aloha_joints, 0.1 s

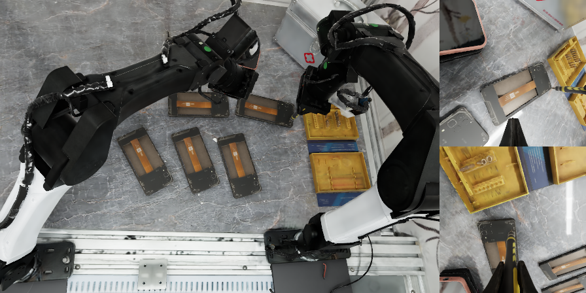R joints -1 98 75 -65 -1 108, 313 -304 102, 1 2 -100, -95 32 -1, 14. L joints -48 136 116 -33 18 -26, 364 -177 84, 14 -61 -78, -53 -71 46, 0. Camera -8 10 707, 34 -17 -93, -6 -99 15
[-0.838, 2.379, 2.026, -0.584, 0.317, -0.451, 0.00, -0.025, 1.711, 1.311, -1.141, -0.024, 1.883, 0.15]

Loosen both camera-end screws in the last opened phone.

[-0.842, 2.432, 2.030, -0.551, 0.290, -0.447, 0.00, -0.024, 1.682, 1.281, -1.116, -0.007, 1.899, 0.00]
